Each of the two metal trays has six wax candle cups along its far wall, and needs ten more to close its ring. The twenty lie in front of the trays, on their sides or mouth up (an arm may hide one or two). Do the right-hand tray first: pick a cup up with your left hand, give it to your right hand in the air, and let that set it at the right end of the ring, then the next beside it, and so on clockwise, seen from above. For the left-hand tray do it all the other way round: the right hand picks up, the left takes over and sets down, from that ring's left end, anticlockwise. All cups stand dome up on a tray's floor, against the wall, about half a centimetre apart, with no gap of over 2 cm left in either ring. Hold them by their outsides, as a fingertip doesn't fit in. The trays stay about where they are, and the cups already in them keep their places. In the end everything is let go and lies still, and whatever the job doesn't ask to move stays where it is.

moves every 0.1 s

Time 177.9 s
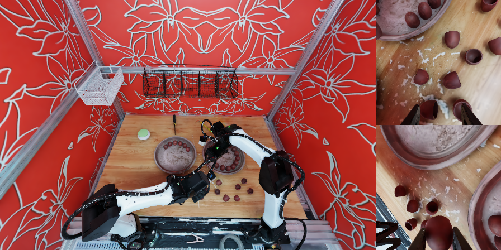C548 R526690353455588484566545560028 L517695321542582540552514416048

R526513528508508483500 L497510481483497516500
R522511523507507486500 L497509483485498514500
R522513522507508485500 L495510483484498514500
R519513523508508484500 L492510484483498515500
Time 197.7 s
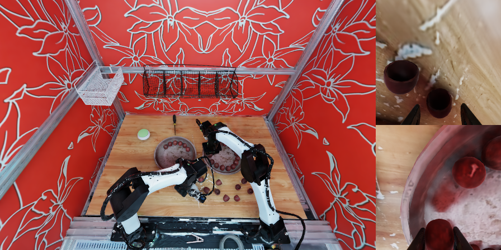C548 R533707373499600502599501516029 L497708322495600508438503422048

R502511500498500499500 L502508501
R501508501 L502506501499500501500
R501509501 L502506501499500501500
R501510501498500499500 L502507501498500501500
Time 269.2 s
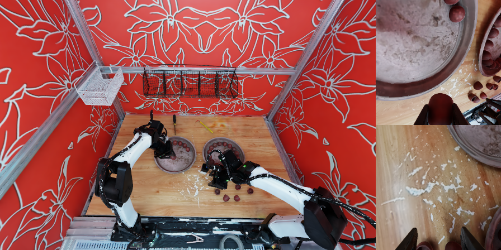C548 R529695327447584512522500598047 L477687360548587506586451516028

R524500480500498482500 L462514514498489518500
R524502481500498481500 L462514513497488519500
R518499485500498485500 L469511510498490516500
R516499488500498484500 L470513510498488517500
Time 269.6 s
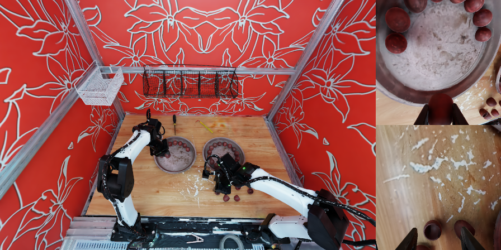C548 R535698322462592509521498598047 L469690365535593508590464525028

R514499491500498484500 L472513508498487517500
R511499493500498486500 L476511507498489515500
R510504493499499485500 L479512506498488516500
R509506494499499485500 L482512504499489516500
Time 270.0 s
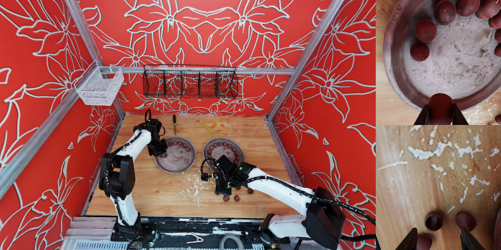C548 R537699320474596509518495598047 L464694366523597509590476535028

R507505495499499486500 L484512504499489516500
R506502497499500490500 L488509503499491513500
R505500498499500492500 L489508502499492511500
R504500498499500493500 L490507502500493510500
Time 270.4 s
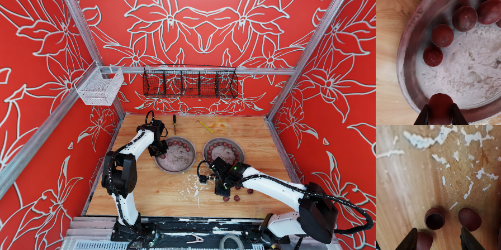C548 R538702320484598509518494598047 L462697367512599508590485542028

R502501498499500494500 L491508503501493510500
R502501497499500494500 L492509503500494510500
R502500497499499494500 L492509502500494509500
R502498497499499496500 L492507502500496507500
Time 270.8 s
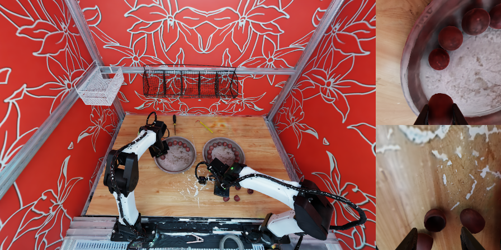C548 R538704320489599508518494598047 L461699367506600507588491546028

R501496498 L492503502501497506500
R501494498 L493501502502498505500
R501494498 L494501502502498505500
R501494498 L494501501501499504500
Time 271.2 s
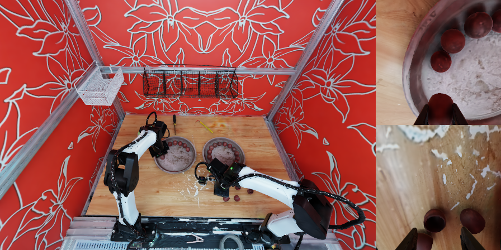C548 R539704320489599508518494598047 L461699367505600508588492547028

R501494498 L495501501501499504500
R501495498 L495501500501499503500
R501498497 L496501500
R501499497 L498501499
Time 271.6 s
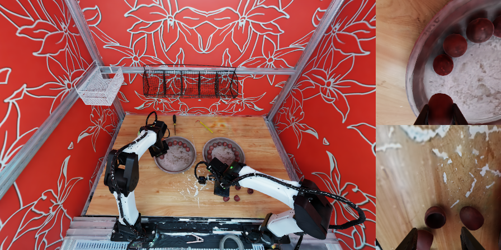C548 R539703319491599507517494598047 L460699368502600509588494548028

L499501498
L500501497
L500501497
hold
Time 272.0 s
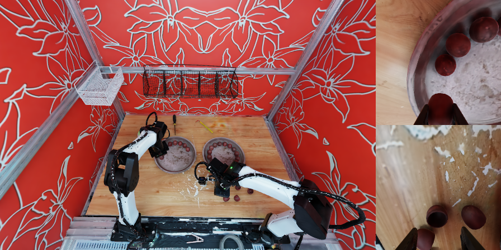C548 R539703319491599507517495598047 L460700367501600508587495548028

hold
L501498501
L501498501
L501498501
L501498501
L501498500
L501498501
L500498501
L500498500
L500498500
L500498500
L500498501
R499507500499500498500 L499506502498500500500
R499513500497500496500 L499512504496500501500
R499516500496500495500 L498515505495500501500
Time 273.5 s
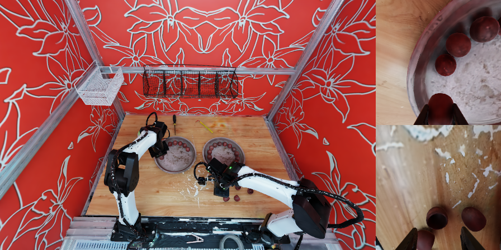C548 R538704319492599506516495599047 L460701367501600508587495548028

R501518499495500494500 L499519505494500501500
R502516499496500495500 L498521502493500501500
R501514499496500495500 L499520500493500501500
R501513499496500495500 L499518500494500501500
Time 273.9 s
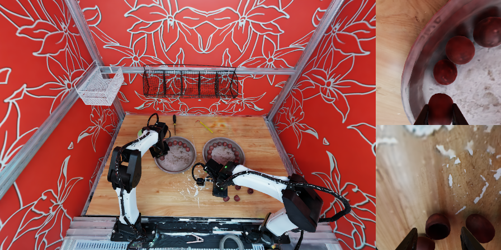C548 R538708319496600503516498599047 L460704368500600505588497548028

R501513499496500495500 L499517500494500501500
R503513498496500495500 L499517499494500501500
R504512497496500496500 L499517499495500501500
R504510497497500497500 L499514499495500501500
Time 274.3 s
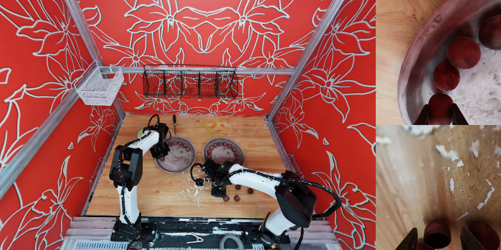C548 R538710319499600501516499599047 L460707368500600502588499548028

R503507497497501497500 L499512499496500501500
R503507498498501498500 L499511500496500501500
R503506497497501497500 L498510500496500500500
R503506497498500498500 L498510500496500500500
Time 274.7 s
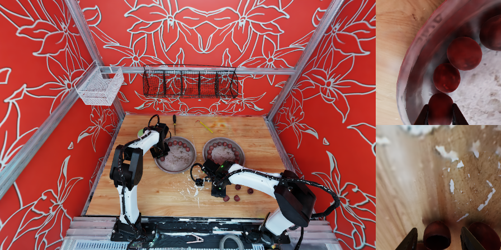C548 R538711319500600500516500599047 L460707368500600502588499548028

R503505497498500498500 L499510499496500501500
R503503498 L499508498497500501500
R503502498 L499504498
R503502498 L499501498
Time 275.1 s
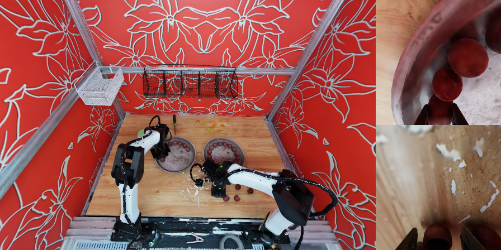C548 R538712319500600500516500599047 L460710368499600499588501548028

R502502498
R502502498
R502501498
R502501498
R502501498
R502501498
R502501498
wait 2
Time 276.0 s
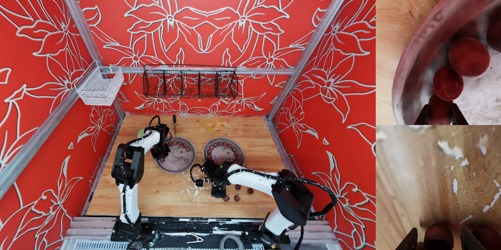C548 R539712319501600499516501599047 L460710368499600499588501548028

hold
R500500500500500500476 L499500500500500500514
R500500500500500500476 L499500500500500500512
R500500500500500500488 L499500500500500500507
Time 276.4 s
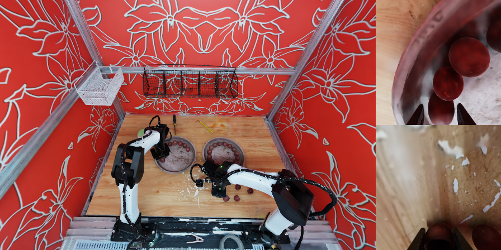C548 R539712319501600499516501599029 L460710368499600499588501548039

R500500500500500500494
R500500500500500500494
R500500500500501500494
R500499500500500500504 L499499500
R500498500 L499498500
R500488500503500504500 L500488500503500499500
R499478501506500507500 L500478500506501499500
R498467502509500511500 L501469500509501496507
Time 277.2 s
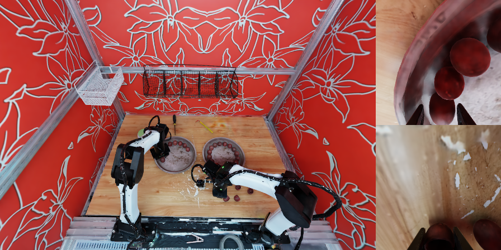C548 R539710318499600501516499599029 L460708368499600500587500549040

R496461504511500514500 L502461500512502493507
R496466504508500514500 L506465498512503488510
R496473502505500512500 L511473497511504484507
R493474505502498516500 L521479492510506479500
